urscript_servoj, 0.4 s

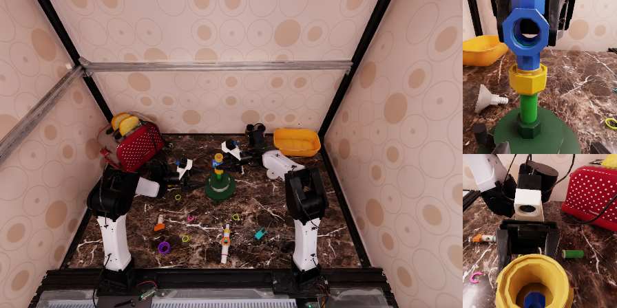R joints 23 116 87 -18 -70 -47, 398 -10 187, -7 97 -24, 100 7 2, 31. L joints -12 120 53 51 74 13, 375 61 116, 6 -100 -6, -100 -6 4, 57. Camera -131 -52 878, 64 -1 -77, -1 -100 1
servoj([0.4003, 2.0299, 1.5129, -0.3101, -1.2234, -0.8260]) # right
rq_move(166) # right
servoj([-0.2181, 2.0867, 0.9319, 0.8847, 1.2995, 0.2264]) # left
rq_move(91) # left

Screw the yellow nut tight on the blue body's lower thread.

rq_move(196) # right
servoj([-0.2496, 2.1382, 1.1213, 0.7305, 1.4088, 0.2622]) # left
rq_move(89) # left
